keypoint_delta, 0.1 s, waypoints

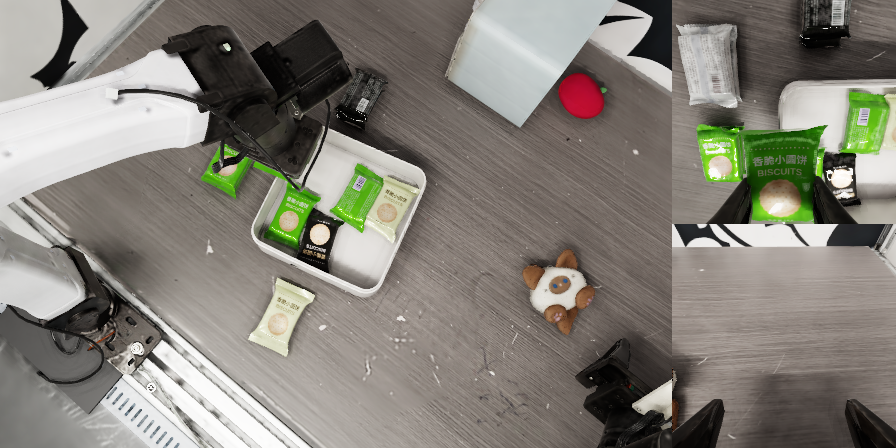R 391 710 -10, 58 49 65, 76 -2 -66, 85. L -66 654 263, 7 98 18, 90 1 -44, 38. Camera 763, 0 97 24, 100 0 0

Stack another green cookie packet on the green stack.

R500500500 L475491500500499497510501498
